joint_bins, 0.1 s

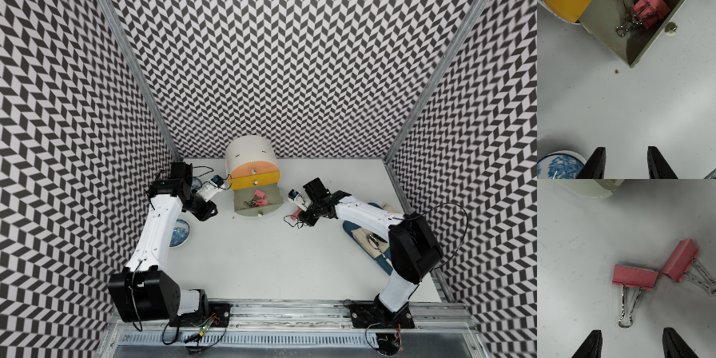R joints 33 101 70 -33 -2 -21, 349 -74 80, 33 26 -90, 79 -60 11, 48. L joints 4 79 78 -70 17 41, 296 278 207, 31 -28 -91, -64 -77 1, 31. Camera -103 64 880, 63 1 -78, 1 -100 -1

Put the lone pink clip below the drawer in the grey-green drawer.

126 126 122 132 127 133 127 128 128 128 128 128 128 86
